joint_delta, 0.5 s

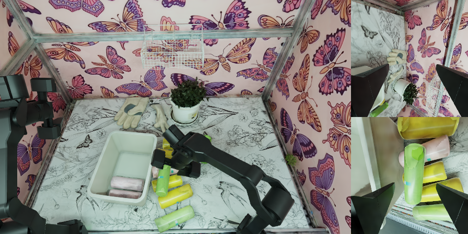R joints 44 92 73 -52 -14 54, 226 -24 126, 6 40 -92, -12 -91 -40, 72. L joints 10 80 106 -64 9 -82, 357 340 375, 78 -2 -62, 62 -3 78, 86. Camera -121 -52 883, 63 0 -77, -2 -100 -1

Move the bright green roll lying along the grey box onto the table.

R511541478558499510496
